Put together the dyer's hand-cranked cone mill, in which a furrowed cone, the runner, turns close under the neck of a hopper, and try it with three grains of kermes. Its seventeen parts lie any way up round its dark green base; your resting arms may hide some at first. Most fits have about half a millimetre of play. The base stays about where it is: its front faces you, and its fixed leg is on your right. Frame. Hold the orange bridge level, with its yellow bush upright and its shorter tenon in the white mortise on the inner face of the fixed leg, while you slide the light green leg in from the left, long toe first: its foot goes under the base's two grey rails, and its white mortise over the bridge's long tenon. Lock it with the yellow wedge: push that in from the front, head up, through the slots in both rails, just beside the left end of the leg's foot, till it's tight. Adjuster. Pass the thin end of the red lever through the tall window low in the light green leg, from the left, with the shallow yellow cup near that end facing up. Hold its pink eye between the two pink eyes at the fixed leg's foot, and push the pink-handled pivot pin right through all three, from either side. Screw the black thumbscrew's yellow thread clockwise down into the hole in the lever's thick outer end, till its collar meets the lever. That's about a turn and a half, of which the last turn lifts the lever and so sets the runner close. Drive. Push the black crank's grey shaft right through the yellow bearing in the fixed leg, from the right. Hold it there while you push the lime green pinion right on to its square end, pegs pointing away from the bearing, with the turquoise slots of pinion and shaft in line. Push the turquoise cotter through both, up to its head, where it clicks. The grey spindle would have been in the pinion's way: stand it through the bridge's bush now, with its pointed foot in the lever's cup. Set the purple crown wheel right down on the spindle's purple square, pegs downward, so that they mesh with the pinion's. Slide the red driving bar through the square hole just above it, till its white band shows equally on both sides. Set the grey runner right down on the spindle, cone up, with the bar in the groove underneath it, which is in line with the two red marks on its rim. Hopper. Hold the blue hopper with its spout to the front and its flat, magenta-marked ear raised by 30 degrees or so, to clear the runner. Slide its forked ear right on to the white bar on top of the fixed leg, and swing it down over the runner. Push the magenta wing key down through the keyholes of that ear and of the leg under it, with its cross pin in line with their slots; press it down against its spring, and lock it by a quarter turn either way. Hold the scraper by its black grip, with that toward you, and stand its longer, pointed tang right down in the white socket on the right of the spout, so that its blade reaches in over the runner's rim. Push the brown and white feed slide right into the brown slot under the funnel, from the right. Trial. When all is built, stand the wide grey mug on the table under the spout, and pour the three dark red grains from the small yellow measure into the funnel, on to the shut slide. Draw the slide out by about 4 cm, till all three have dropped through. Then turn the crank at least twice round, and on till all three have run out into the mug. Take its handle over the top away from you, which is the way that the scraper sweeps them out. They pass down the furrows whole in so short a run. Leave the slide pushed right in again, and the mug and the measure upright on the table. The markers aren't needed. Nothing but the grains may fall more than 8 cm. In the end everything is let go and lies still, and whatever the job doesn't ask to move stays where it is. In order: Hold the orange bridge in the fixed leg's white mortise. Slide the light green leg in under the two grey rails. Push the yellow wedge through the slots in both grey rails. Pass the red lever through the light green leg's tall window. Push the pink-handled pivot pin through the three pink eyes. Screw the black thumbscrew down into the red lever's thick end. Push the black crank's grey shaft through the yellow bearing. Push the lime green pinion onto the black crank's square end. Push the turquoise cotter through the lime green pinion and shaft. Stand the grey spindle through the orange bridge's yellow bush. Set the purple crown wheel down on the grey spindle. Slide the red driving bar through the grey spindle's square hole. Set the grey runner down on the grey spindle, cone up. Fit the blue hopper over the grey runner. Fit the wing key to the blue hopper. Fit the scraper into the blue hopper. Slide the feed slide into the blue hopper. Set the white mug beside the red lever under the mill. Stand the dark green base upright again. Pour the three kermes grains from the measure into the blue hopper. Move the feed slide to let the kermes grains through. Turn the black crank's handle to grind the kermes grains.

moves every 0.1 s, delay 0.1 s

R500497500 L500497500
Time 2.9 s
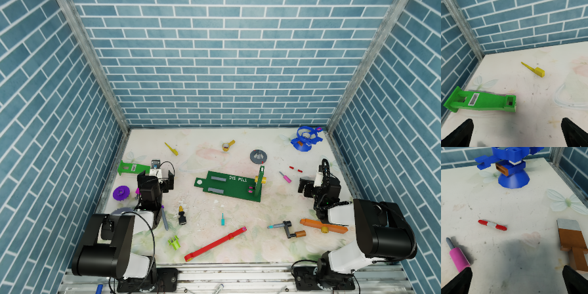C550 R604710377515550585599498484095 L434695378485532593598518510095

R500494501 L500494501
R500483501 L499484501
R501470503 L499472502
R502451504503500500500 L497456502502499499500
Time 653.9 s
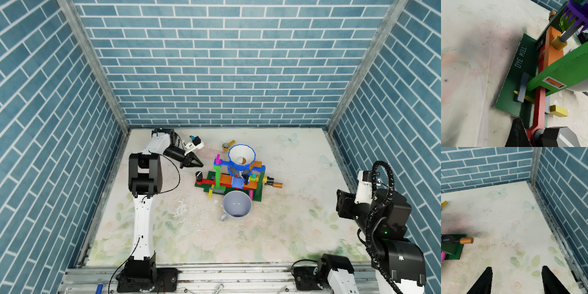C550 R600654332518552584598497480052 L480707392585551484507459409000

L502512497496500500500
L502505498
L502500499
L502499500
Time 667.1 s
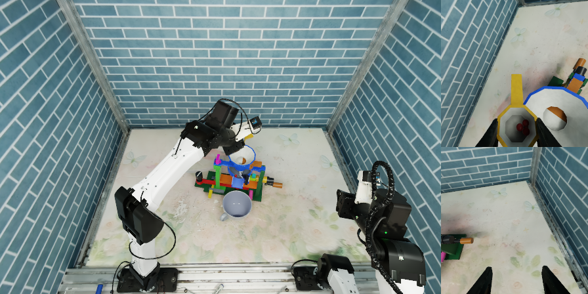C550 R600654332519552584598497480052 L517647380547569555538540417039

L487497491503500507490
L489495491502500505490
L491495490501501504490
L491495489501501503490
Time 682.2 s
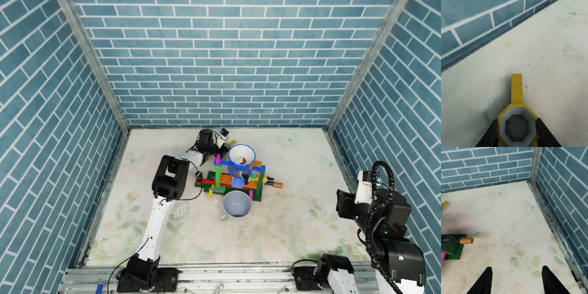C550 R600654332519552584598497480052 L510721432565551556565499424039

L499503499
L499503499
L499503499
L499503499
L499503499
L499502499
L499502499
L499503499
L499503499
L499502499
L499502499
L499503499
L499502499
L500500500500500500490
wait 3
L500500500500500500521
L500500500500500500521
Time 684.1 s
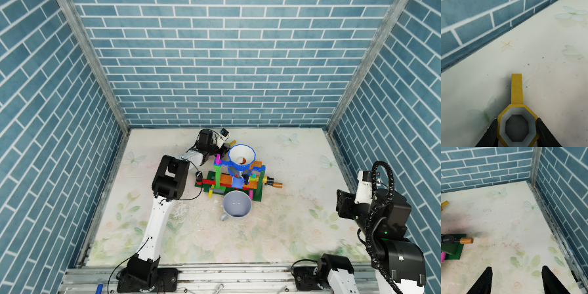C550 R600654332519552584598497480052 L510721432565551556565499424041

L500500500500500500516
L501495503
L501492504
L501492504
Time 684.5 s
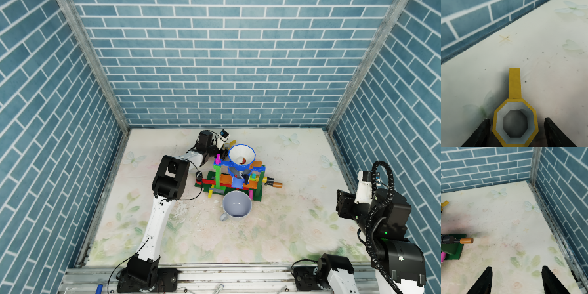C550 R600654332519552584598497480052 L510723431565553555566498424059

L502492503
L501492504
L501492504
L502493503
L502493503
L501493503
L501494503
L501495502
L501497501
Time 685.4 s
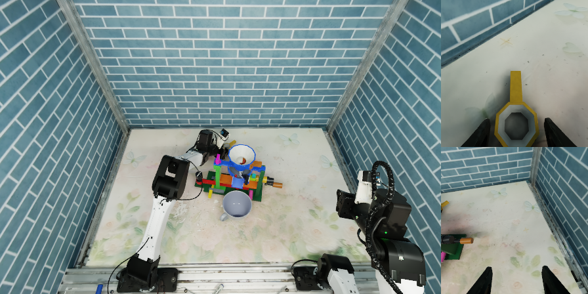C550 R600654332519552584598497480052 L510722432565552555566498424059

hold
hold
hold
hold
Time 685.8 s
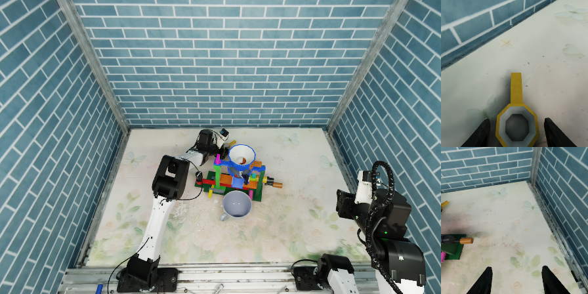C550 R600654332519552584598497480052 L510721432565551556566499424059

hold
R497500504498496499476 L496498499
R493500508495493498476 L493497498
R484497516491484496487 L486492492
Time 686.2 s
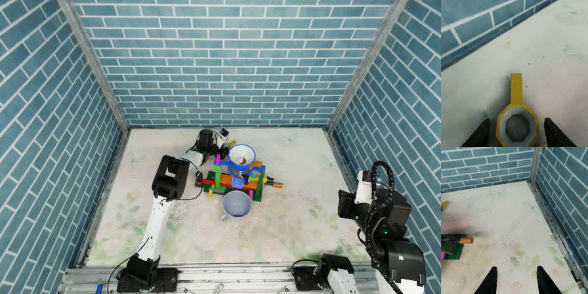C550 R600654332518552584598497480041 L510721432565551556566499424059

R476491522488477494500 L480487486
R466487528486468492500 L473476482
R458488530485462491500 L471459485
R452492530484458491500 L468449491504502499500
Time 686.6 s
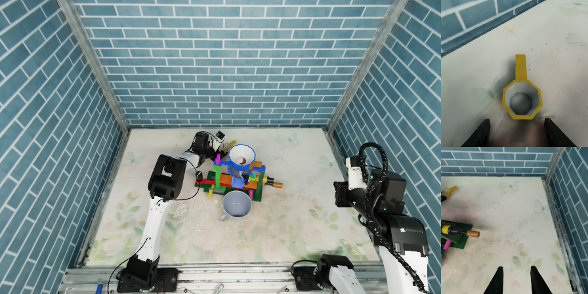C550 R596652339508560579600491497029 L505723429563554555567497426059

R448496529485455491500 L466445495504503498500
R444501527485454492500 L464447498502503499500
R441504525486453492500 L462453496499504499500
R437510522486452494500 L462454494497504500500
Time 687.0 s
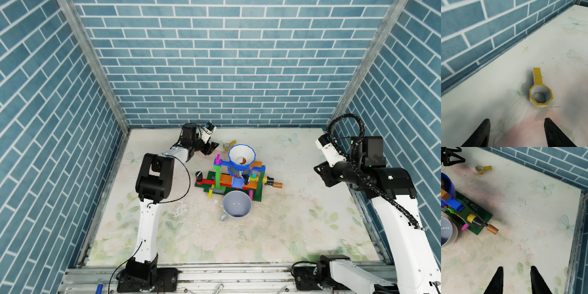C550 R580650356482575564588484544029 L491707431563549560569501428059

R435512520487452495500 L464448494498504500500
R433519515487452497500 L465437486498501500500
R431524511487452499500 L466429478498498500500
R436526503488456500500 L466425465498494500500
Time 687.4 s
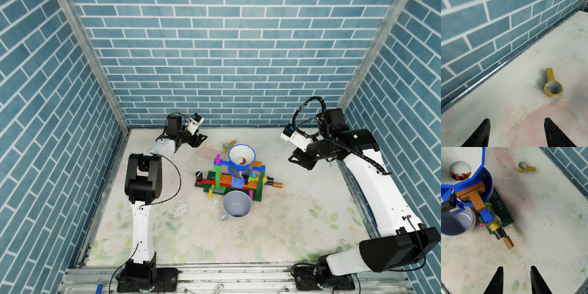C550 R560654368463583541558486580029 L478694432561551561571500430059

R441525498488460502500 L466426457497490500500
R458516491491471502500 L464436447495487500500
R472506486493479502500 L462447442492484500500
R487500483494488502500 L460459437491482500500
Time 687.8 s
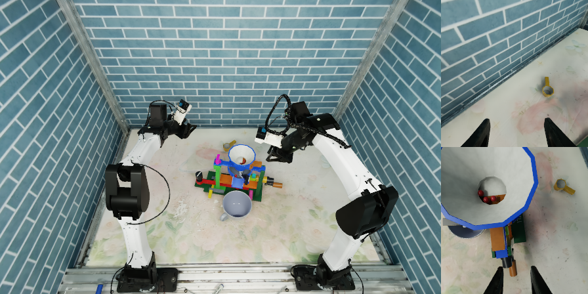C550 R543663374454586520527492596029 L467667422554548569577503437059

R493497483495492502500 L459466433490480500500
R495500484494495502500 L460472428491479500500
R495502485493496502500 L461476425491479499500
R495502485493496502500 L462483422492478499500
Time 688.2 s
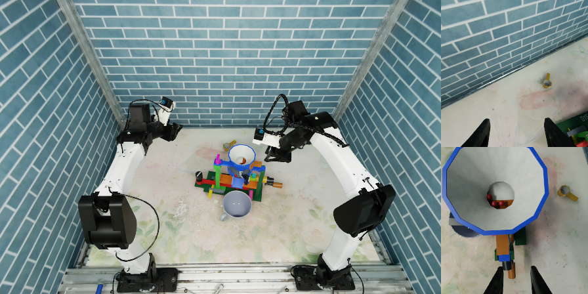C550 R541662373453586519521491597029 L455651403540549577588503452059

R495502485493497502500 L463490420492478498500
R496502488494497502500 L466500417491478498500
R497501492495498501500 L467506416491477498500
R498501496497499501500 L469514415492477498500
